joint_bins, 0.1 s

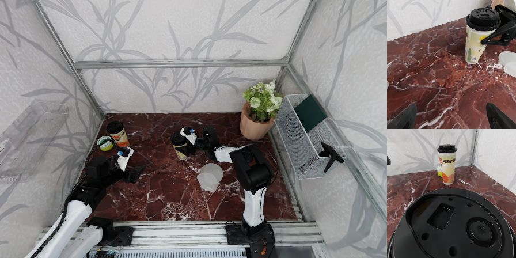R joints 23 112 59 30 -46 -17, 399 1 145, 30 91 -27, 95 -31 0, 79. L joints -10 43 27 -14 21 11, 264 196 184, 73 -49 -48, -55 -83 0, 86. Camera -124 -66 894, 63 0 -77, -2 -100 -1

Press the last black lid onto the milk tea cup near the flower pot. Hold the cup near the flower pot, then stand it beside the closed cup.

128 128 128 128 128 128 210 128 126 127 128 127 127 234
